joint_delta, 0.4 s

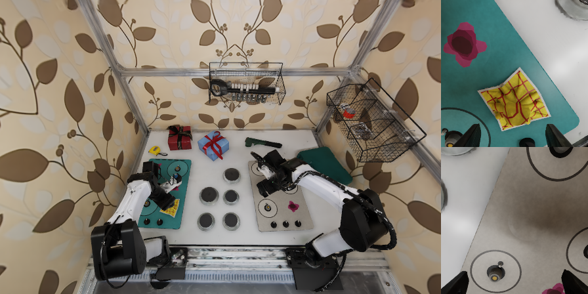R joints 28 88 62 -52 1 1, 269 -161 104, 18 9 -98, 46 -89 0, 93. L joints 8 72 46 -57 9 49, 215 311 91, 13 -13 -98, -65 -76 2, 63. Camera -117 54 888, 63 1 -78, 1 -100 -1

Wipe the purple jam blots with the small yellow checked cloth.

R500500500500500500501 L497512430591500497499
